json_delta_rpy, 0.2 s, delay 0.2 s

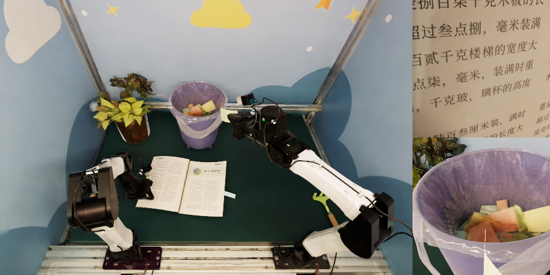R 388 -39 347, 77 59 -24, 60 -80 -7, 1. L 222 274 29, -8 -50 -86, -9 -86 50, 0. Camera -146 73 872, 64 -3 -77, -1 -100 4

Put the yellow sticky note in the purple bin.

{"right": {"position": {"x": 40.4, "y": 27.8, "z": -10.2}, "rotation": {"roll": -1.6, "pitch": 3.3, "yaw": 0.0}, "grip": 0.00}, "left": {"position": {"x": 0.8, "y": 0.0, "z": 0.0}}}
